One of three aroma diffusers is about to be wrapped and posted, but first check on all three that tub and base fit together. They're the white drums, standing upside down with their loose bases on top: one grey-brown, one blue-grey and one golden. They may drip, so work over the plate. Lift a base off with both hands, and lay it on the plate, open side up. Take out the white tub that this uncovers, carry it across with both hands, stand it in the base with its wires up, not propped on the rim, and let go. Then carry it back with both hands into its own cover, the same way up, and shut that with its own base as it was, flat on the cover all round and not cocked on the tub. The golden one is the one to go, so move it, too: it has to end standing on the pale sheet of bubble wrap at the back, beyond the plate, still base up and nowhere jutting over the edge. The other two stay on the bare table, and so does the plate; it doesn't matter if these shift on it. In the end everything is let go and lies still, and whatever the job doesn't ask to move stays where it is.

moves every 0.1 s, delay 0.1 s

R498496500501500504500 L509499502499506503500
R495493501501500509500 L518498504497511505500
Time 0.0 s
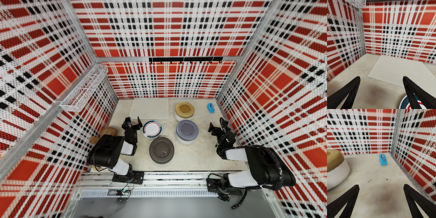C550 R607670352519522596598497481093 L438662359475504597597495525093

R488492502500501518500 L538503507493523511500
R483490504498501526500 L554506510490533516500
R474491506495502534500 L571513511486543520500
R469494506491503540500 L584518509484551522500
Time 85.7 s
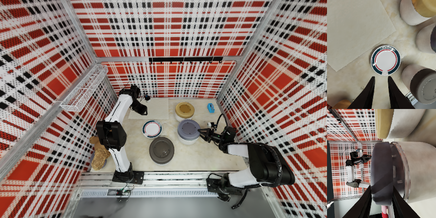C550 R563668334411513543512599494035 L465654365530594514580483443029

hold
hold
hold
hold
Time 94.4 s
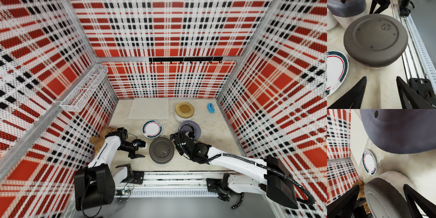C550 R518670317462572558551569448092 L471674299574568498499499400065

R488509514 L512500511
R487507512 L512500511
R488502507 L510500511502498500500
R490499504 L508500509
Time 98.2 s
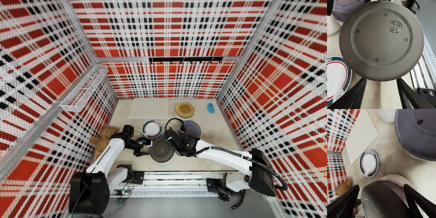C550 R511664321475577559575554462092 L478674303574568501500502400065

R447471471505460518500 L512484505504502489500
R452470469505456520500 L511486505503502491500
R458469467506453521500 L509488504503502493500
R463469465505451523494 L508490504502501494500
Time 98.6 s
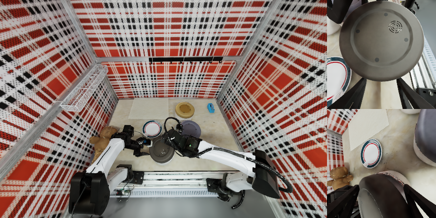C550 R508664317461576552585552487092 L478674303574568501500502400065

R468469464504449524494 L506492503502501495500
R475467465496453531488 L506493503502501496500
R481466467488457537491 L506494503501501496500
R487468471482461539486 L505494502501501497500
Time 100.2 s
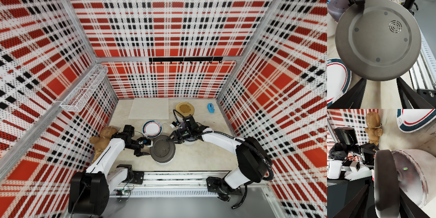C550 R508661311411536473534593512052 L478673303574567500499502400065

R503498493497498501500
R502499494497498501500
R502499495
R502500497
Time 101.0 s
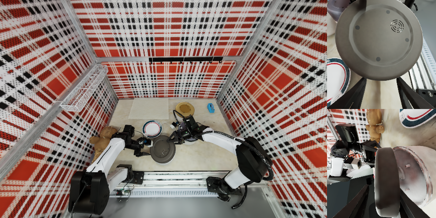C550 R509661310411534470532594510052 L478674303574567500499501400065

hold
hold
hold
R501501500500500499460
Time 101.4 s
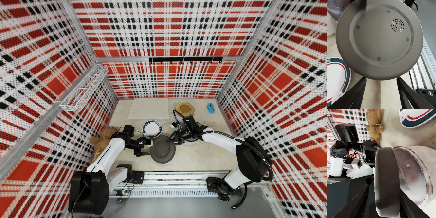C550 R509661310411534470532594510052 L478674303574567500499501400065

R501501500500501499460
R500500500500500500466
R500500500500501500466
R500500500500501500466
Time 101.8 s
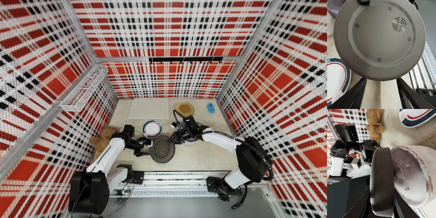C550 R509661309411534469532594510035 L478674303574568500499501400065

hold
hold
hold
L505499508
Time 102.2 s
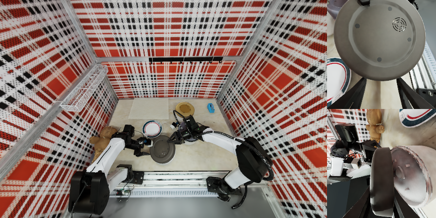C550 R509661309411534470532594510035 L478674303574568500499501400065

L509497515500499500500
L511496518
L512494520502498498500
R498494501500499499490 L510487517503499497500
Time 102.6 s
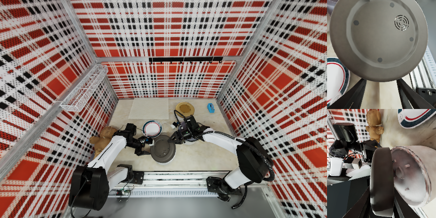C550 R510661310410534471532594509035 L479674304571570496498497400065

R497488500 L509481515504499495500
R496478501 L507471516505499494500
R496470501 L507463515505499493500
R495466501 L506459515504499493500
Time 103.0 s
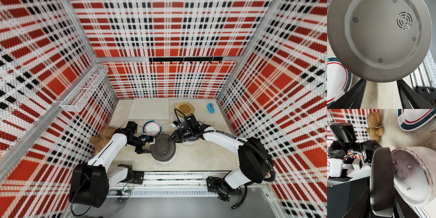C550 R510658312410535472534594508035 L479672306569572496498496400065

R494465500 L506460513504499492500
R494472499501497501490 L506466510503499492500
R494477497501497501490 L507472508502500492500
R495478499506498501490 L503478504504497492500
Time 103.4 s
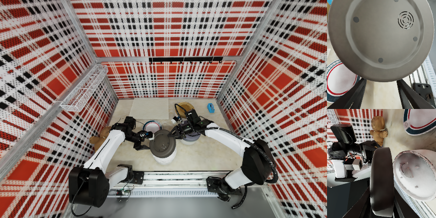C550 R509649314410535473534594509035 L479663309568573498499498400065

R495476501511499501490 L499480503506494492500
R493468508521501501490 L491485500504489492500
R492459516530504501490 L485490498501485493500
R493452524541505500490 L481492500494480495500
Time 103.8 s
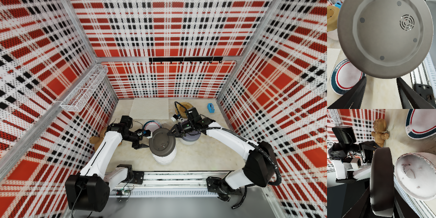C550 R508644315410538477535592516035 L476658311570571507506504400065

R493449530548506499490 L481492501489478497500
R494457530553505495490 L482485511484474498500
R495467529554504492490 L482476520482471500500
R496480528554502488490 L479476531479468503500
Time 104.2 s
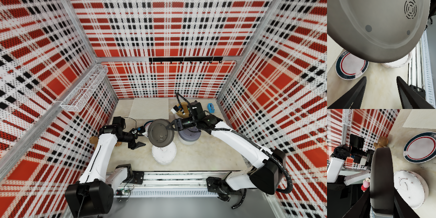C550 R506632322411545499539577551035 L469654313569571517529495404065

R497487529554501485490 L477482535474465506500
R496493530555498481490 L477494537470464508500
R495495530557496479490 L478502539469463510500
R492500529557493475490 L480512541469463513494
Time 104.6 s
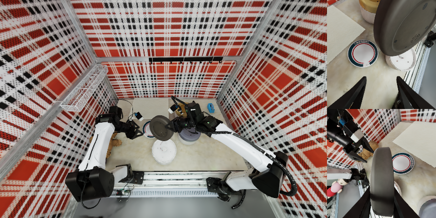C550 R506634327419556520547540578035 L463647326559578521558478422065

R490506530556491473490 L484518543470464515494
R487516529554490469490 L487525545474463518487
R485528530552490466490 L489529547477463520490
R480538528549490462490 L492530545482465520486
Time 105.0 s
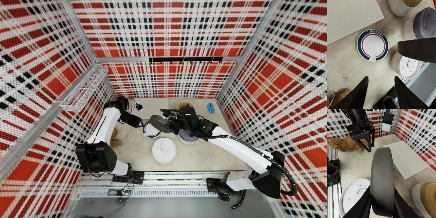C550 R503636331431559541540485590035 L460653340542590510582468453054

R477540526548489461490 L493528546487466520491
R472535522547490464490 L495522537493472516492
R468531519547490466490 L496516531497478513500
R467524514541492473490 L496509520500486508500
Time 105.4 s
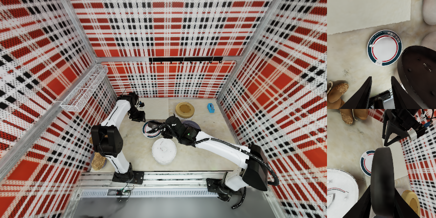C550 R495652333446563556511439579035 L460661352524597504596477481041

R466518511536494479490 L496505514501491505500
R474509509527496488490 L496503508501495503500
R479503508520498494490 L497502507502497502500
R487497509513500498490 L498502507502498502500
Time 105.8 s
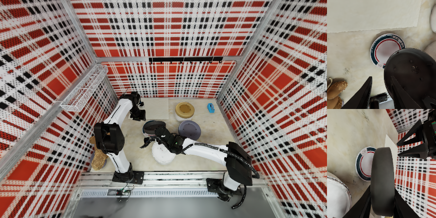C550 R486661332452557567487420558035 L460662355520598504598481490041

R491495509509502500490 L498503506
R494496508506502501490 L498503505
R494497507505502501490 L499502504
R494498506505501501490 L499502502
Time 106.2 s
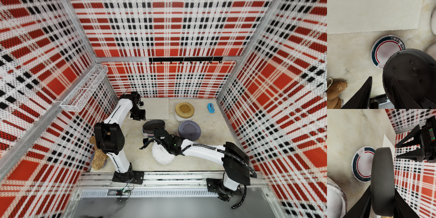C550 R485661333453553570486417553035 L460663356519598506598482491041

R494498506504501501490
R494499505503501501490
R496498503
R496495502
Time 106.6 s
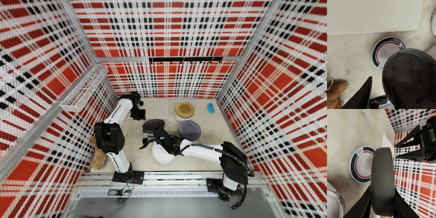C550 R484662334454552572486415551035 L459663357518598507598483491041

R497493502
R498493501
R498495501
hold
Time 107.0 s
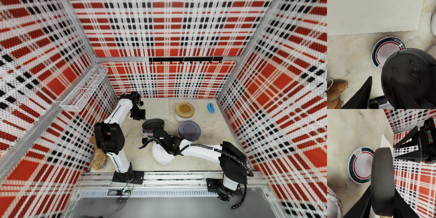C550 R484661334453550573487415550035 L459663357518598507598483491041

hold
hold
hold
hold
hold
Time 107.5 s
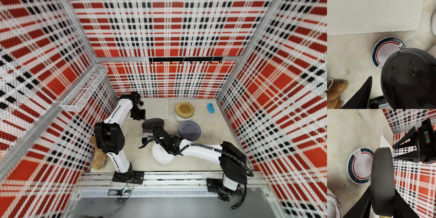C550 R483660334453550573487414550035 L459663356518598507598483491041

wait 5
L501504498
L501509497501500500500
L502516494
L504518492504500500500
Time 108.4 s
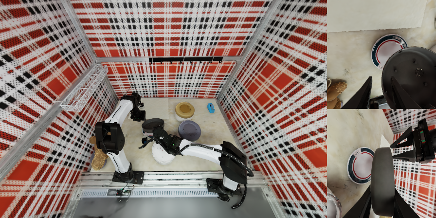C550 R483660334453550573487414550035 L459667355518598503598483491041

L504512493505500500500
L504503496507500499500
L503494504508500499500
L502491506507499499500
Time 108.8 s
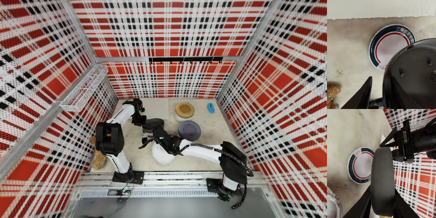C550 R484660334453550573487415550035 L460675350517598501598483491041

L502489506506499499500
L502489504505499499500
L502490503504499500500
L501490503504500500500
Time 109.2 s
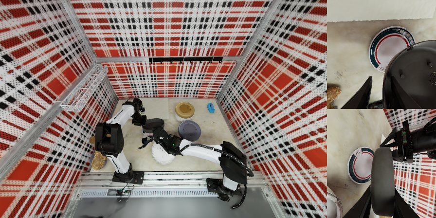C550 R484660334453550573487415550035 L460675351518598503598483491041

L501491503504500500500
L500493502503500500500
L500496502
hold
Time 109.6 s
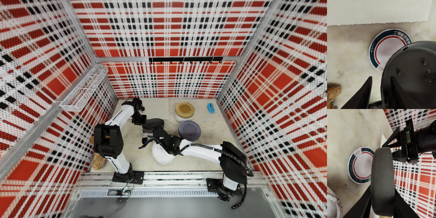C550 R484660334453550573487415550035 L461672351518598506598483490041

hold
hold
L500500501500500500460
L500500501500500500460
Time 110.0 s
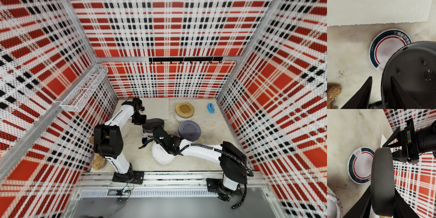C550 R484660334453550573487415550035 L461672351517598506598483490030

L500500501500500499482
hold
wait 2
R501499499500500500540
R502499499500500500540
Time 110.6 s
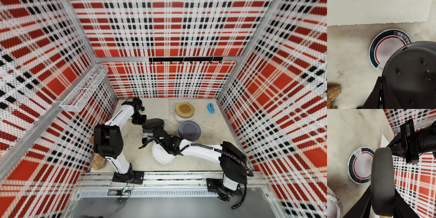C550 R484660334453550573487415550037 L461672351517598506598483490004

R506495492500501500533
R510492487
R515487480
R520485474
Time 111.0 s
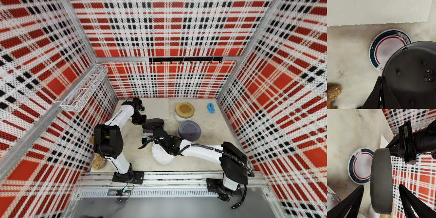C550 R483659333453549573488414550073 L461672351517598506598483490004

R521490477
R520497481499502497500
R520505487496506498500 L500498501501498501497
R522510491494510500500 L498496501502496502497
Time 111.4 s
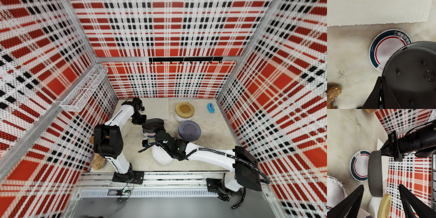C550 R486651327450546573492413549073 L461672351517598506598483490004

R528511490489519507500 L496496501504492505497
R533512488485526513500 L493495501506487507497
R540514483480534520500 L493496499507483509497
R544517480478540524500 L492497496508481510497
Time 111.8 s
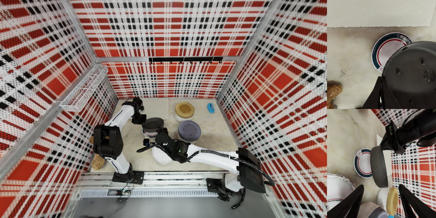C550 R490652325457549576509419558073 L460672352513599510599488496004

R548521478477543527491 L492500496509479510497
R551523477477545528491 L491503497510478510497
R553524477478546529477 L490504498512477509497
R554525476479546529482 L490504499513477509497
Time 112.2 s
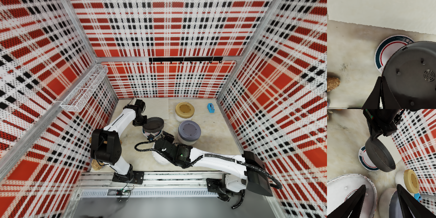C550 R499654318470556577554443562061 L459672350501598518599496511004

R554525475481546528474 L490504500515478508497
R555526474481546527482 L490503502516478508497
R554526474483545524485 L490504502517479507497
R553526474484544522493 L490505502518479507497
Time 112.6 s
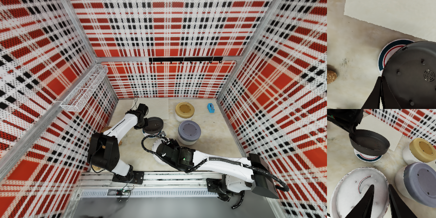C550 R509659312482565574589478540029 L458675348490596527596502528004

R547524477488537516500 L490507501519481506497
R542523479490530510500 L491508501519482506497
R534523485493519504500 L491508501518484506497
R527523489495511499500 L493506502517486505497
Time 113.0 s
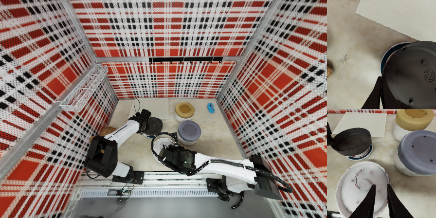C550 R516663307492570570599501511024 L457679346481592535592504540004

R523522492497505495500 L494503502514489503497
R519519493498502494500 L494500502511492502497
R517514494499501494500 L494497503509494502497
R515511495499500494500 L495496503508495502497
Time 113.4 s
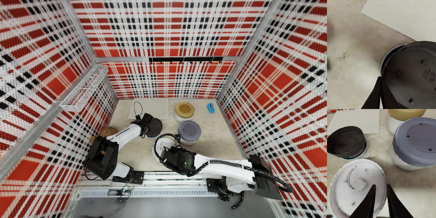C550 R520668305496573569600505501024 L457683345475588541588503547004

R514509495499500494500 L495496502506496502497
R514509496499499493500 L495496501505496502497
R515509495499499493500 L494496500505496502497
R515509495499499493500 L494496500504496502497
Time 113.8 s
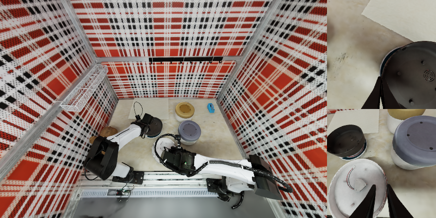C550 R520669305496573569600506501024 L457683346474587543587502548004

R513507496499499493500 L495497500504497501497
R509502497500499495500 L496498501502498501497
R506499499500500497500 L498500500
R504499500
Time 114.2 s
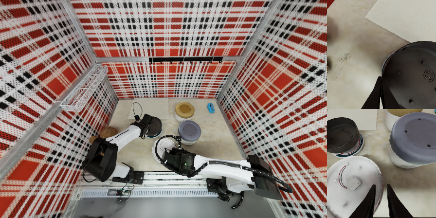C550 R522671304498573568600502501024 L455682346472585545586502551004

R503499501
hold
hold
hold
